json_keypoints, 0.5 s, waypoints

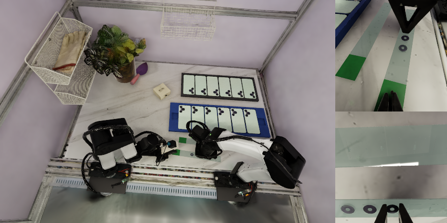R 110 -151 15, 0 0 -100, -9 -100 0, 13. L 118 -3 14, 16 -86 -49, -98 -18 -1, 3. Camera -158 34 919, 49 1 -87, 7 -100 2
{"right": {"points": [109.9, -151.0, 134.5, 111.3, -134.0, 14.6, 108.5, -167.2, 14.4]}, "left": {"points": [98.8, 99.9, 72.7, 106.5, -4.9, 13.7, 128.7, -1.0, 13.8]}}

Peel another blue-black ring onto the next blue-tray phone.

{"right": {"points": [124.4, -152.5, 186.1, 125.3, -138.6, 66.2, 122.9, -165.1, 66.0]}, "left": {"points": [98.4, 100.8, 70.4, 104.8, -2.5, 8.7, 128.2, 1.7, 8.5]}}
